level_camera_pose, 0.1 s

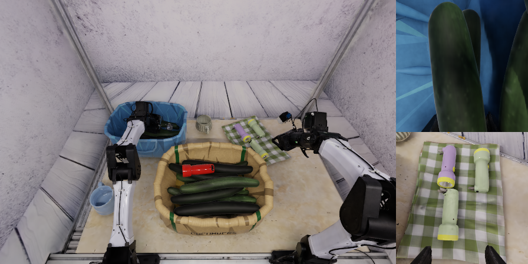R 360 629 515, -28 71 64, 90 -2 42, 48. L -219 747 724, 31 71 63, -20 70 -68, 40. Camera 803, 0 75 66, 100 1 0
R590657379472571564590498542048 L445687431531571563480570432040

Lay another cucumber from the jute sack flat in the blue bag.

R590657379472572564590498542048 L440686430530572563483568429046
